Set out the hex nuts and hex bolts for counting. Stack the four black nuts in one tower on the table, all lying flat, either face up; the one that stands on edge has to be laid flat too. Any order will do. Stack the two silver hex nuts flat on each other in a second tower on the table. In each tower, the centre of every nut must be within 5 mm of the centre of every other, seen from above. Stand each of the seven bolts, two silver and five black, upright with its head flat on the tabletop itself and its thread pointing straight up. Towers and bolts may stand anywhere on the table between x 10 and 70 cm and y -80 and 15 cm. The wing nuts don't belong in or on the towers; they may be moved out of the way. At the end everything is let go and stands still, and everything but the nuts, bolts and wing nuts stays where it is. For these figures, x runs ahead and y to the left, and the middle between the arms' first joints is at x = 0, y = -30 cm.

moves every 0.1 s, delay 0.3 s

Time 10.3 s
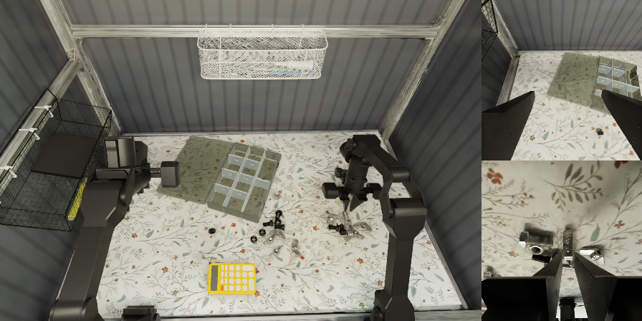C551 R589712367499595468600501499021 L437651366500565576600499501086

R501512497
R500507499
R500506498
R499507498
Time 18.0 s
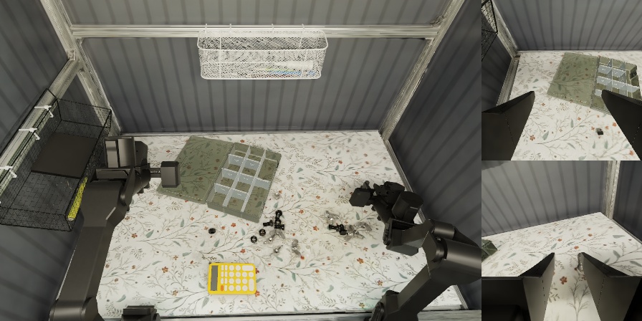C551 R607697385495529595597523498033 L437651366500565576600499501086

R491492492493502510500
R496498497498500503500
hold
hold
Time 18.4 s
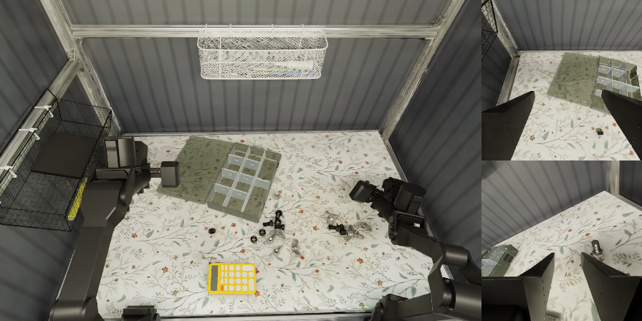C551 R601692380489542590589544490033 L437651366500565576600499501086

hold
R500501500498500501500
R499504500496501505500
R498508501493503509500
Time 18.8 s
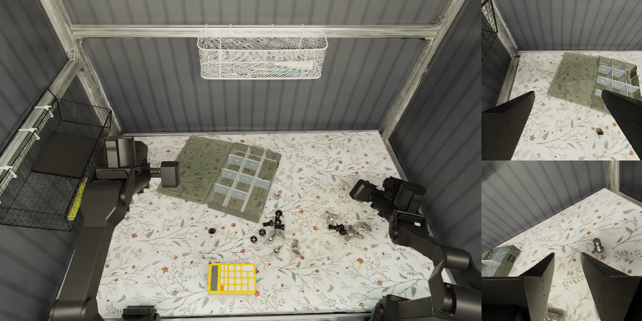C551 R601691380489542590589544490033 L437651366500565576600499501086

R496513502489505514500
R494516502486507517500
R493519501483508520500
R492520499480510522500
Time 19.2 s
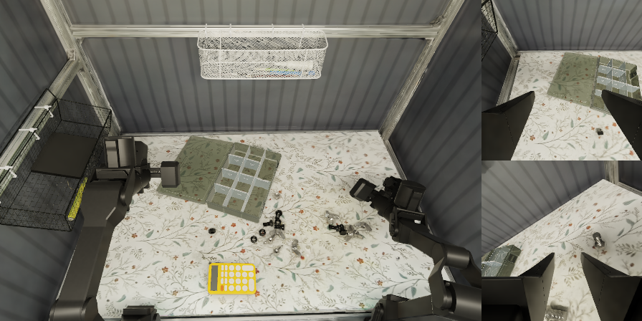C551 R601694380488547587585551485033 L437651366500565576600499501086

R491520497478513523500
R490520495476515523500
R490520492474517523500
R489519489473519522500
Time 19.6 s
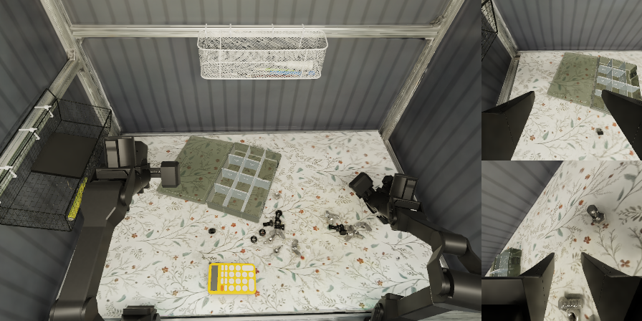C551 R598701380483563576565565460033 L437651366500565576600499501086

R488516487472520520500
R488513486472520518500
R489511485473520516500
R489509484474520513500
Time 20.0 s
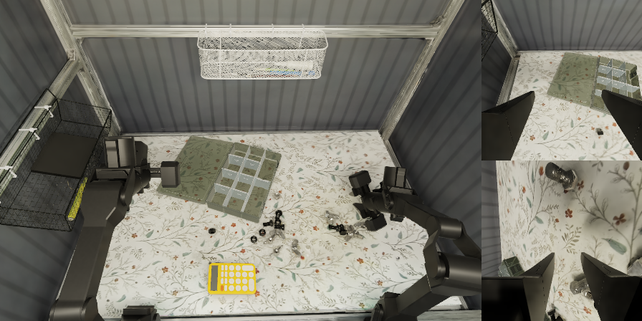C551 R593709376477581554530559425033 L437651366500565576600499501086

R490505485475519511500
R491503485477518508500
R493502486480516506500
R495500488484513504500
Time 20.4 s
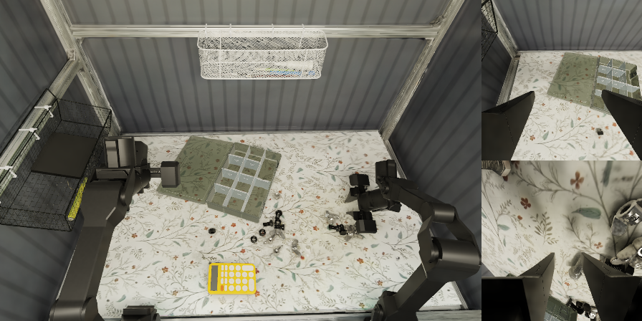C551 R588713370471591530497530405033 L437651366500565576600499501086

R496500492488509503500
R497500495493505502500
R499500498497502501500
hold
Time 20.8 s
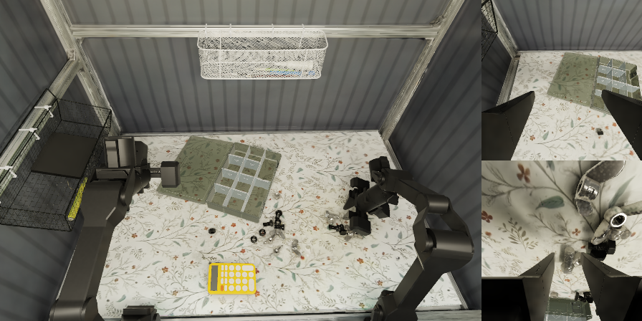C551 R585714365468594512475504403033 L437651366500565576600499501086

hold
hold
hold
R498502501500500499488
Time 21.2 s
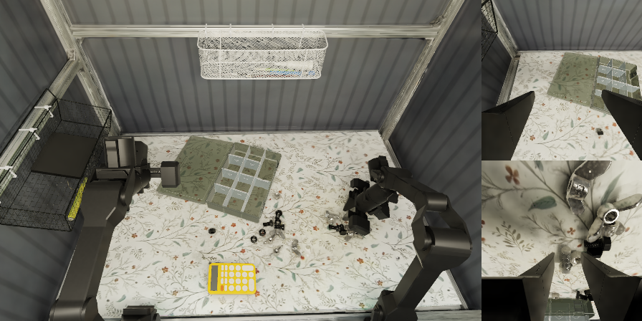C551 R585714364467594509472500404033 L437651366500565576600499501086

R496503502500500497488
R494505502499499496500
R494505503499499496505
R496508502
R497510501
R498508500
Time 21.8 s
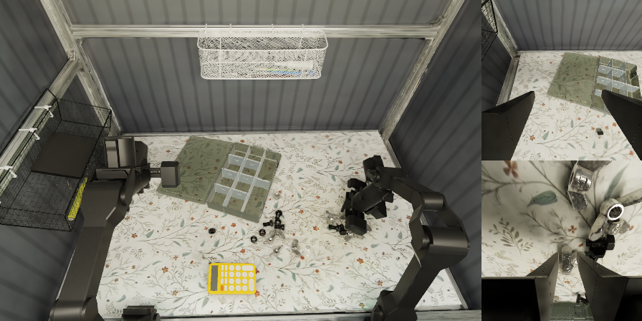C551 R583715365470595508473500404021 L437651366500565576600499501086

R498506501
R498507500
R498507500
R498506499
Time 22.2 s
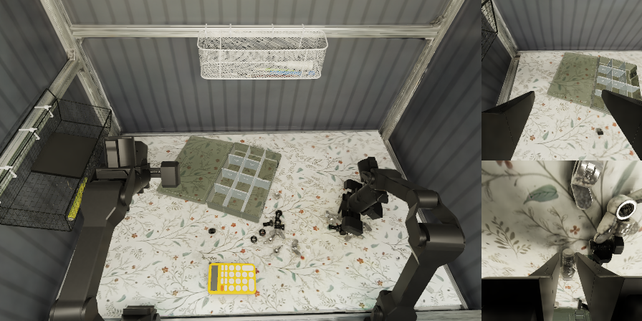C551 R582718365472596508473501404020 L437651366500565576600499501086

R499503500
R500502500
R500501500500501500488
R500501500500501500488
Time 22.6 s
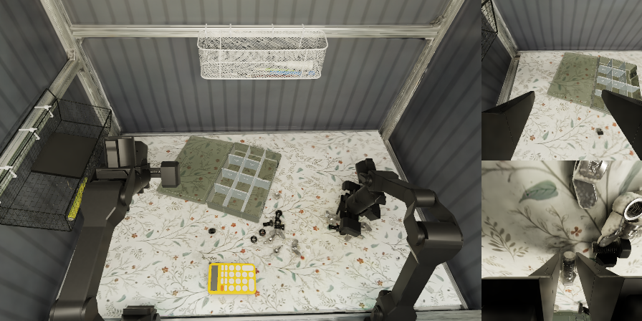C551 R581720366472596508474501404020 L437651366500565576600499501086

R500501500500500500494
R500500499500500500495
R500500500500500500495
R500500500500500500495
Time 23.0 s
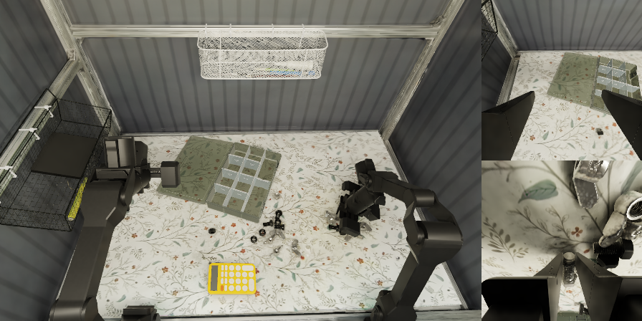C551 R581721366472596509473501404013 L437651366500565576600499501086

R501498500
R501496500
R502491500
R502488500
R502484500
R502481500
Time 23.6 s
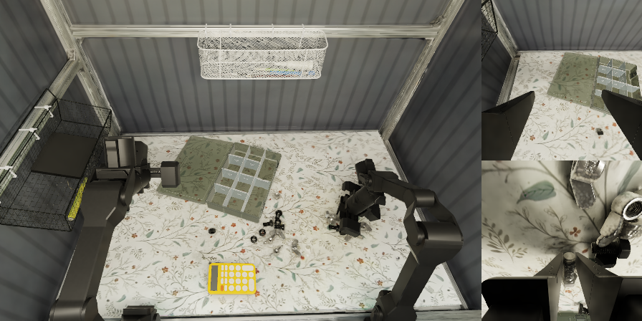C551 R581720365472596508473500404013 L437651366500565576600499501086

R502487500
R501495501
hold
hold
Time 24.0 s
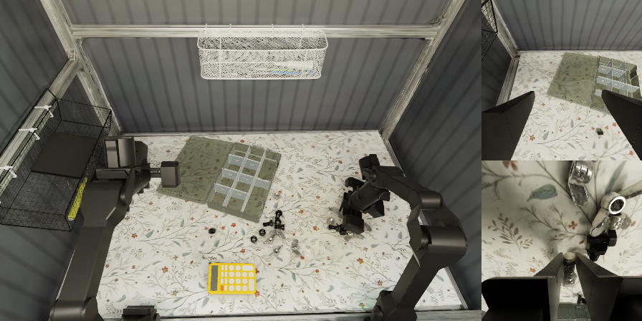C551 R582714365472596508473500404013 L437651366500565576600499501086

hold
R511491507507496497490
R521483513513492493490
R521484514516489491490
R515491510514489490490
R511496507513488490490
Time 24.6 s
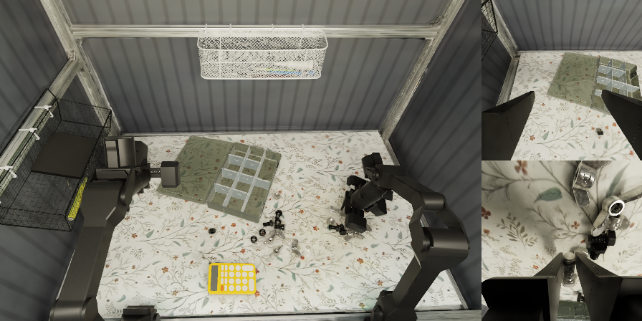C551 R585712367474596513476506403013 L437651366500565576600499501086

R512497507513488489490
R512498507513488488490
R513497508513489488490
R513498508512489487490
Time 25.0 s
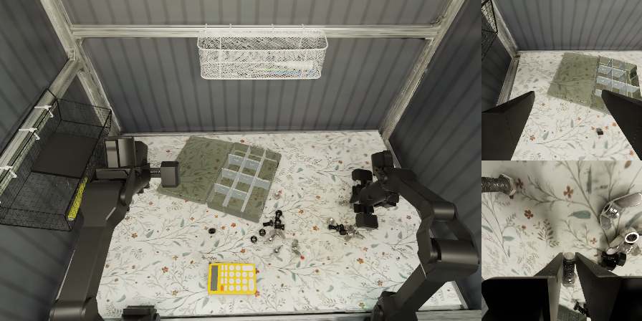C551 R592708371484595528494527404013 L437651366500565576600499501086

R513498508512489487490
R512499507512490486490
R512499507512490486490
R513499507511490485490
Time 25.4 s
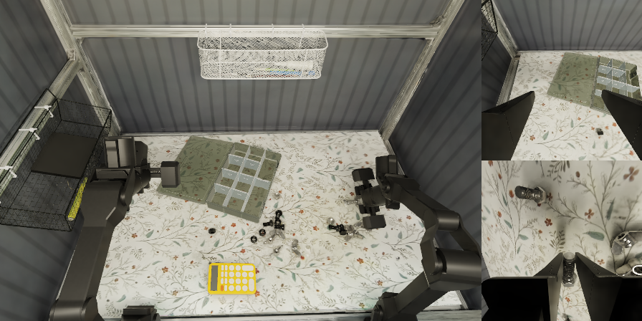C551 R597708374493590542515543411013 L437651366500565576600499501086

R513499507510491485490
R512499508510491484490
R512499507510492484490
R512498508510492483490
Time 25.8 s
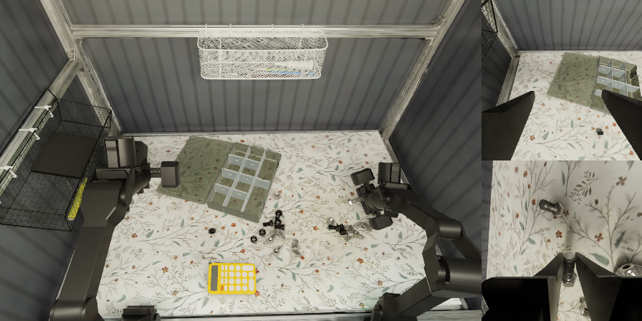C551 R602707377503583556537551422013 L437651366500565576600499501086

R512499507510493483490
R513499507509494482490
R513499507509494482490
R513499507508495482490
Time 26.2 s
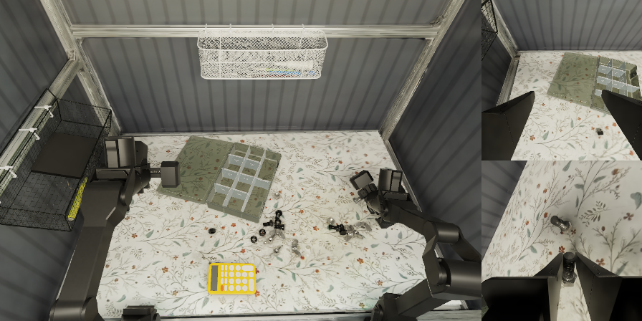C551 R607707380514572568556551435013 L437651366500565576600499501086

R513500507508496481490
R512500507508496480490
R513501506508497481490
R510504505507498481490
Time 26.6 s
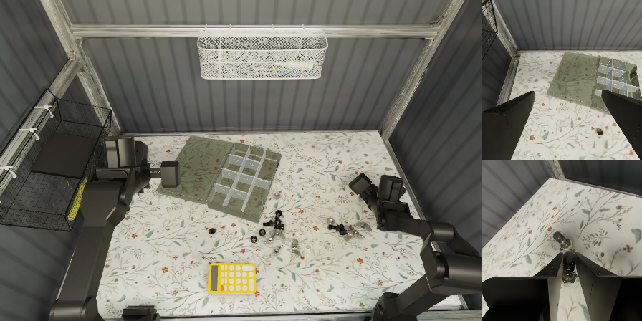C551 R612706383524559577573542446013 L437651366500565576600499501086

R508506504506498481490
R504507502506498480490
R502506501507498480490
R500505499507499480490
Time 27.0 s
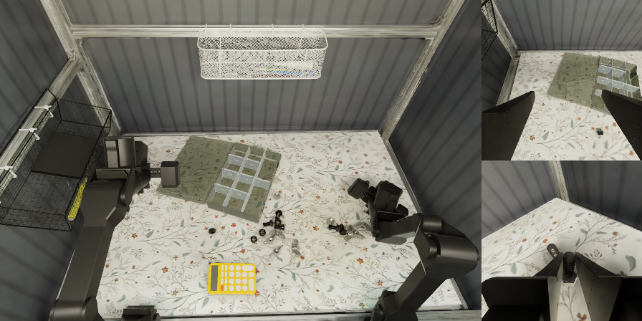C551 R617707386534542584584525453013 L437651366500565576600499501086

R500501500506499481490
R500501500504500488490
R500504500501500496490
R499505500
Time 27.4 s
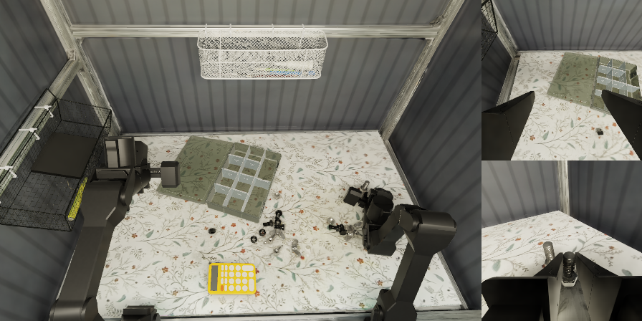C551 R618709386541524588590505457013 L437651366500565576600499501086

R500503500
R500501500500500500515
R500500500500500500515
R500500500500500500514
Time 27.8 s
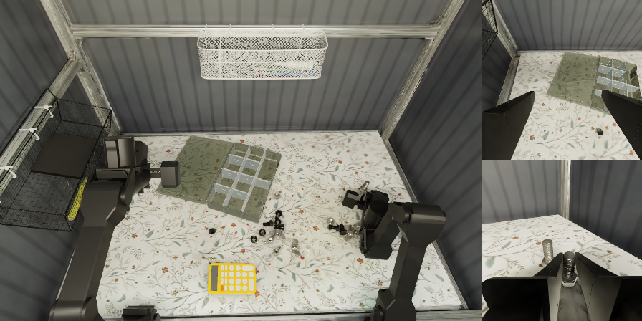C551 R618710386542519589590499457013 L437651366500565576600499501086

hold
R499495497
R497490494
R494478488
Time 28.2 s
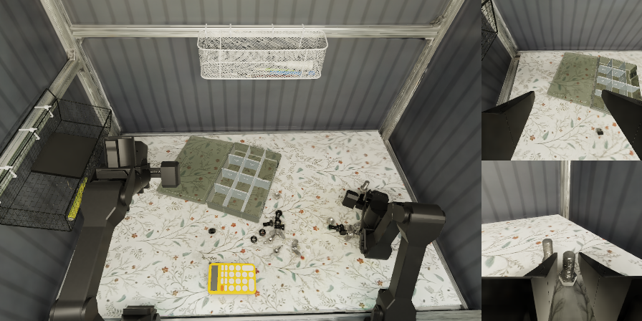C551 R618711386542519589590499457026 L437651366500565576600499501086

R492469483
R485470484493497498507
R479473488487493496507
R476474490485491494500
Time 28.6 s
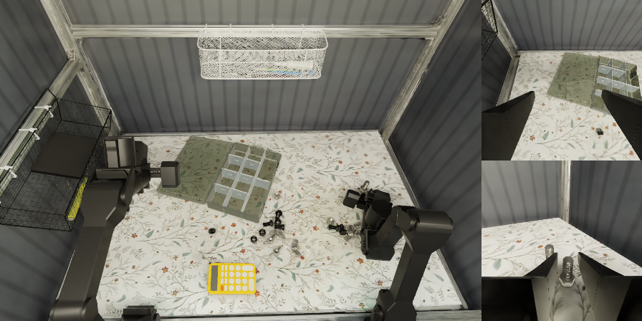C551 R616704383542519589590499457026 L437651366500565576600499501086

R476473489485491494500
R475473489485490494500
R476473488484490493500
R476473489485489493500
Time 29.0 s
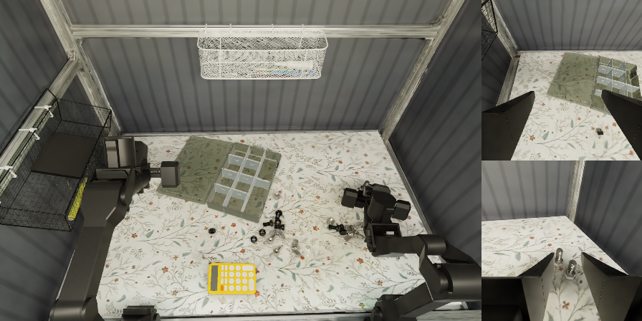C551 R608693378535532588594488467033 L437651366500565576600499501086

R475473489485488493500
R475474489486488493500
R475473488486488492500
R486484493491493495500
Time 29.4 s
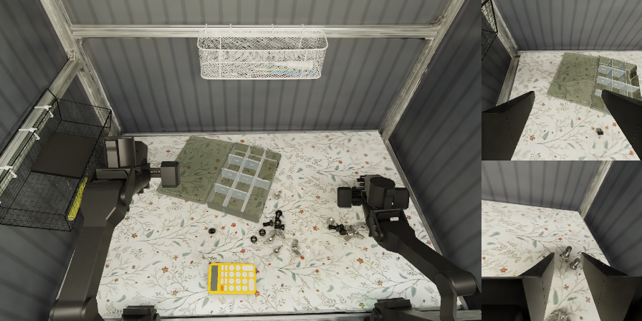C551 R598682374526547584595474485033 L437651366500565576600499501086

R496494498497498499500
hold
hold
hold
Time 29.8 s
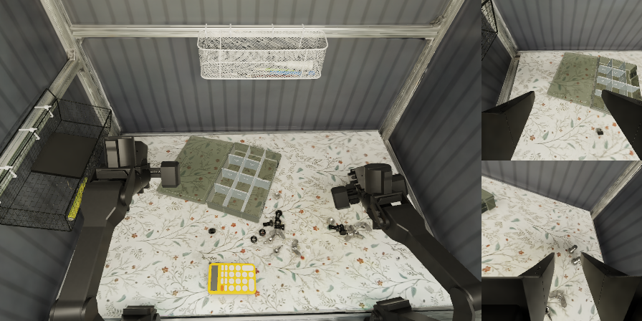C551 R590674371520558579594465502033 L437651366500565576600499501086

hold
R499502500498499499500
R494508501493496496500
R489518503486492492500
R483527502479487488500
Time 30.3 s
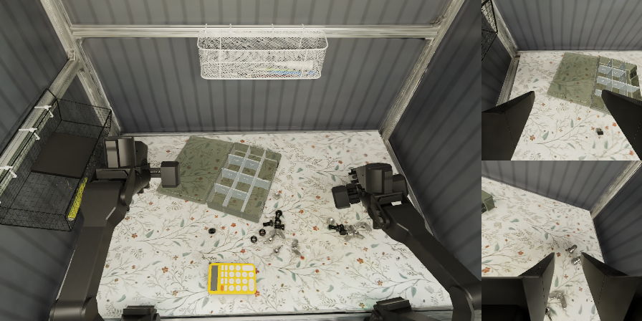C551 R591674371520559579594466502033 L437651366500565576600499501086

R479533501474483486500
R477538497469480484500
R475541493466478483500
R476541488465476483500
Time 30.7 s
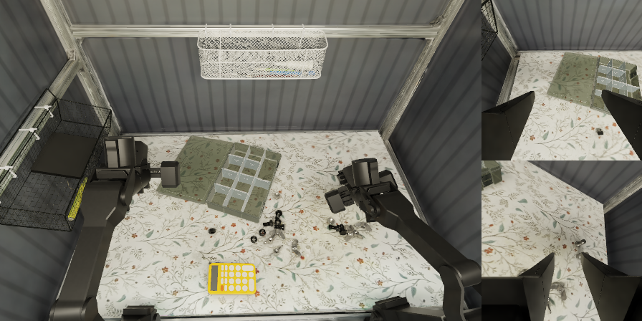C551 R585683372518572567588458522033 L437651366500565576600499501086

R477538485465475484500
R480535482465476486500
R483531480467477487500
R485525481471479489500
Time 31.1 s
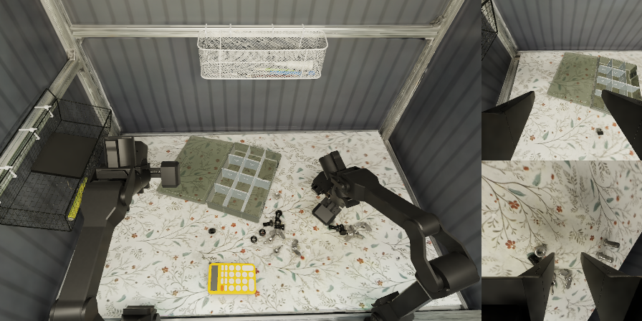C551 R575699369521592533564462567033 L437651366500565576600499501086

R489519483476483491500
R492512487481488494500
R496507492488493496500
R498502497495496499500
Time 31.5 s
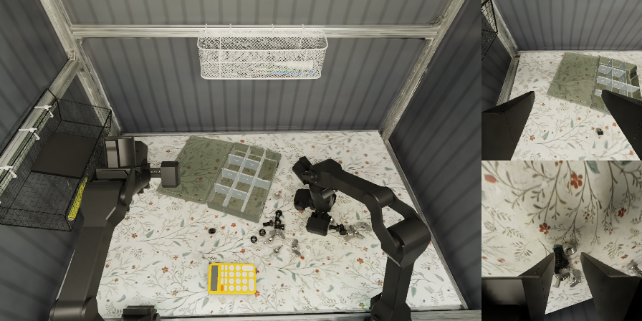C551 R568711361532595500534489593033 L437651366500565576600499501086

hold
hold
hold
hold
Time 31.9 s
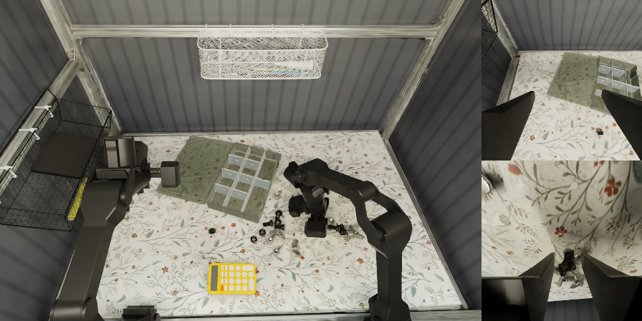C551 R566714359536593490525501597033 L437651366500565576600499501086

hold
R502505500499500497489
R504508500499501494489
R505511500499501495500
R505511500
R504510499
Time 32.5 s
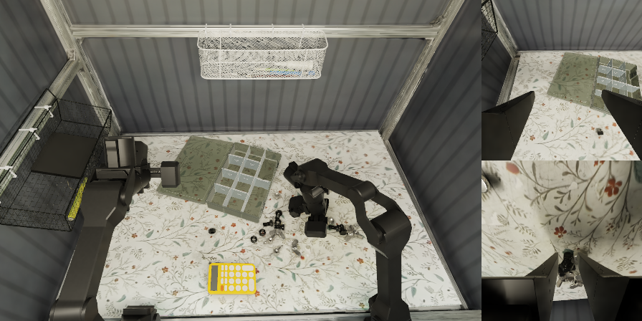C551 R567715359538592489525501597021 L437651366500565576600499501086

R504508499
R502506500
R502505500
R501503500
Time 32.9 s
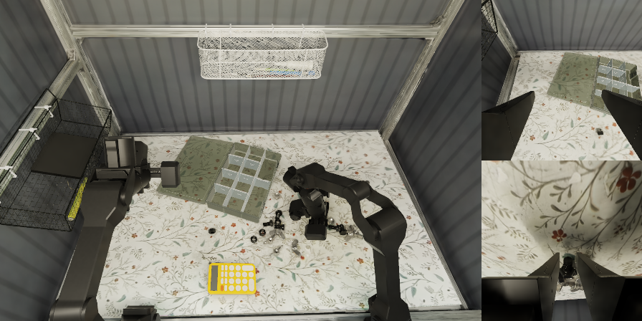C551 R569719358541591488526501597021 L437651366500565576600499501086

R501502500
R503501499
R507501498
R509500498
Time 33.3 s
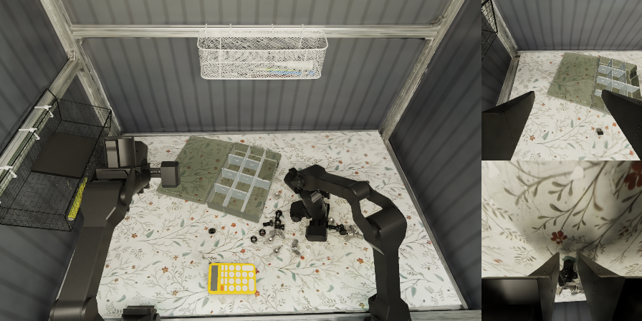C551 R570720358541591488526501597021 L437651366500565576600499501086

R508500499
R506500499
R505500499
R503500500
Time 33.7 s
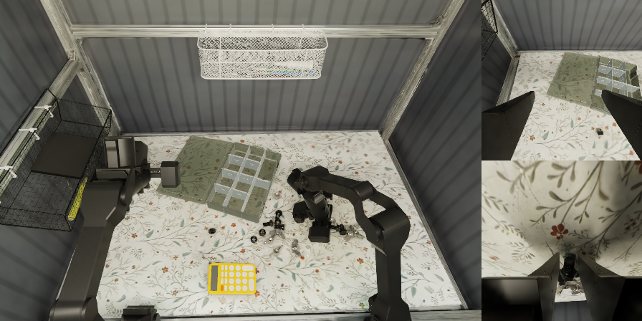C551 R572721357541590488526501597021 L437651366500565576600499501086

hold
R501500500500500500486
R500500500500500500486
R500499500500500500494
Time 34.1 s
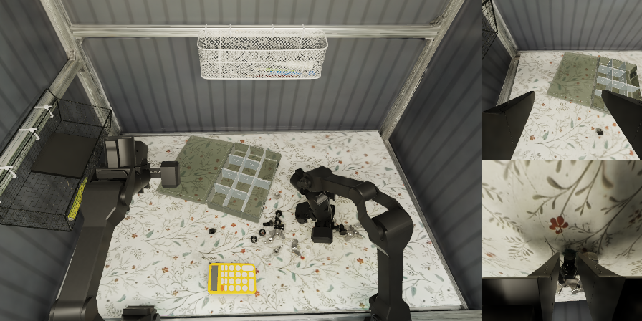C551 R574721357541590488526501597021 L437651366500565576600499501086

hold
hold
hold
R499498500
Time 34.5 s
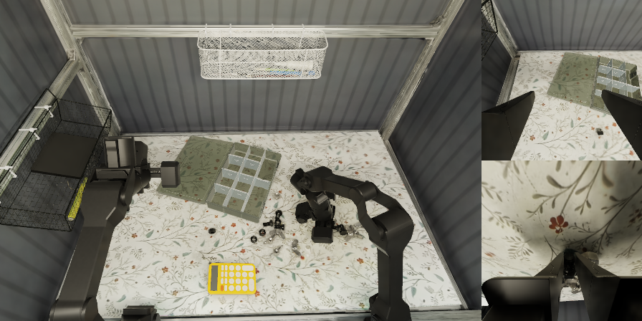C551 R574721357541590488526501597011 L437651366500565576600499501086

R499496500
R499492501
R498489501
R496485500
R495482501
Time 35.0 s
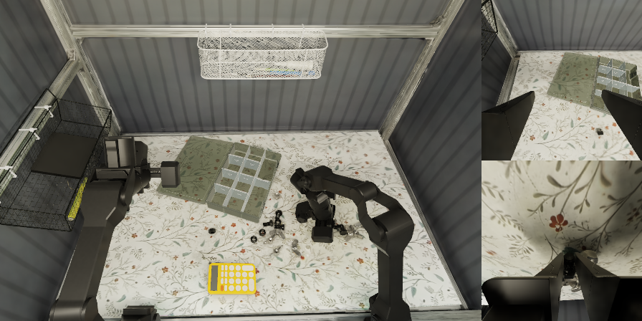C551 R574719357541590488526501597011 L437651366500565576600499501086

R498488500
R500495501
hold
hold
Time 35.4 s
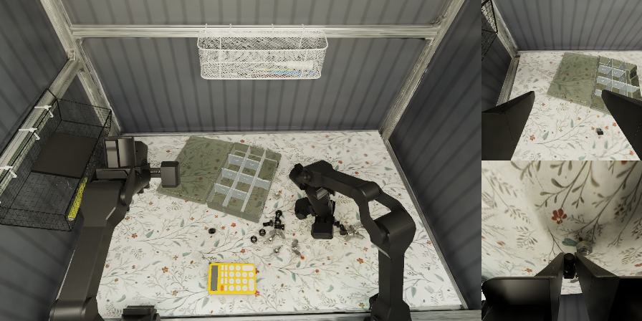C551 R572714357541590488525501597011 L437651366500565576600499501086

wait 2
R493497503506503505490
R486492507512507510490
R487493507514509513490
R490496506514509513490
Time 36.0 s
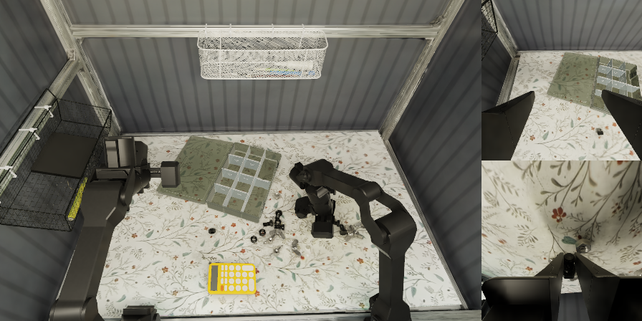C551 R572713357541591489526501597011 L437651366500565576600499501086

R491499505513509512490
R490499505513509512490
R491500505513509513490
R491500505513508514490
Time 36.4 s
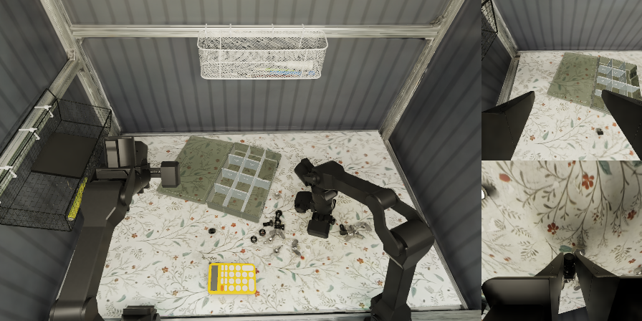C551 R568711360524597502538489592011 L437651366500565576600499501086

R491499505513507514490
R490499505512507514490
R491499506512507515490
R490500505512507515490
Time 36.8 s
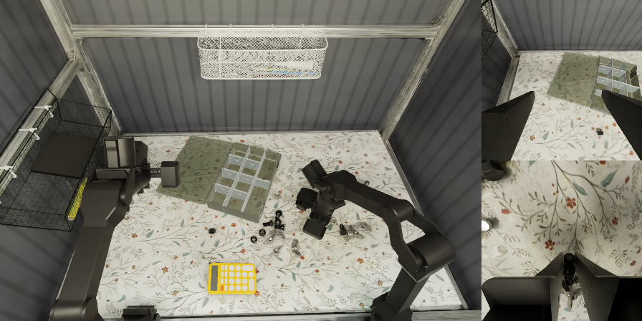C551 R564710362508598518551480584011 L437651366500565576600499501086

R491499505512507515490
R491499506512506516490
R491500506512505516490
R490500505512504516490
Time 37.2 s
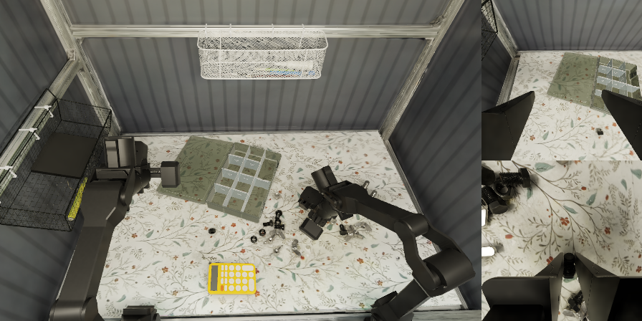C551 R560710364491593535563478575011 L437651366500565576600499501086

R491500505512504516490
R491500505512504516490
R492501504512503516490
R493502504512503516490
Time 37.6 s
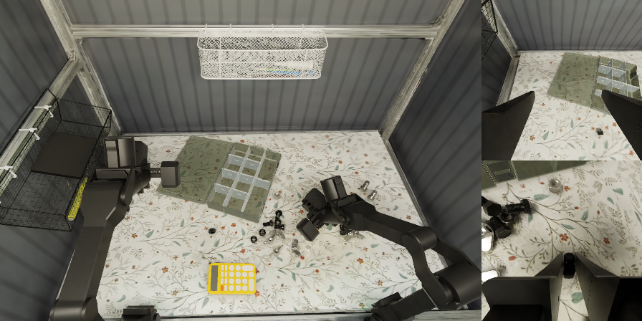C551 R557710366475583551573481566011 L437651366500565576600499501086

R496504503512502516490
R499505501512502516490
R499504500513502516490
R499504500513501516490
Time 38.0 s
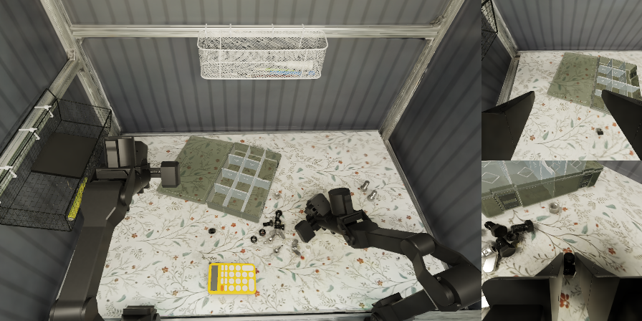C551 R554711368461566565579488560011 L437651366500565576600499501086

R500503500513500516490
R500501500513499516490
R500502499507500509490
R500503499502500503490
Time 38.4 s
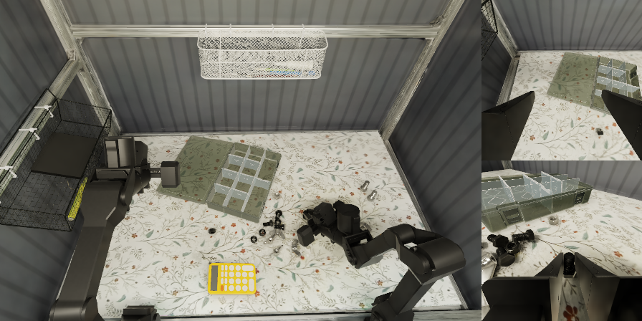C551 R553713368451543575582495557011 L437651366500565576600499501086

R500505500
R500502500
R500501500500500500517
R500501500500500500517
